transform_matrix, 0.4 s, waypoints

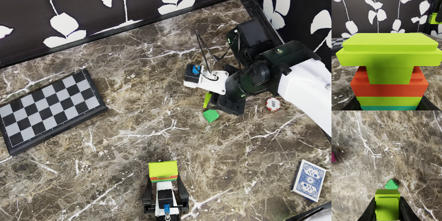R 361 -226 141, 25 33 -91, 82 -57 2, 31. L 245 -56 53, 96 -26 -11, -26 -96 1, 63. Camera 132 -15 763, 36 -14 -92, -35 -94 0
right matrix: 0.512 0.823 0.246 0.361 0.755 -0.568 0.327 -0.226 0.408 0.018 -0.913 0.141; gripper: 0.031
left matrix: 0.113 -0.263 0.958 0.245 -0.021 -0.965 -0.262 -0.056 0.993 0.010 -0.114 0.053; gripper: 0.063

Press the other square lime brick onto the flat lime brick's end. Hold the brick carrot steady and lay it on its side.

right matrix: 0.273 0.944 0.186 0.273 0.849 -0.328 0.414 -0.135 0.451 0.045 -0.891 0.171; gripper: 0.000
left matrix: 0.114 -0.263 0.958 0.245 -0.023 -0.965 -0.262 -0.056 0.993 0.008 -0.116 0.054; gripper: 0.022
